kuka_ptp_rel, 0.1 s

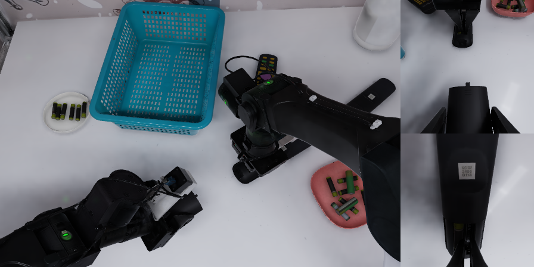R joints 35 116 83 -57 1 90, 307 -97 33, -1 0 -100, -83 -56 1, 5. L joints -48 69 25 2 6 4, 199 52 78, 41 -62 -67, -83 -56 1, 50. Camera 10 -15 724, 47 4 -88, 3 -100 -3

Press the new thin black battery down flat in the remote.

R: PTP_REL {A1 0.01, A2 -0.74, A3 0.81, A4 -1.58, A5 0.01, A6 -0.03}
R: GRIP(4.4)
L: GRIP(47.6)
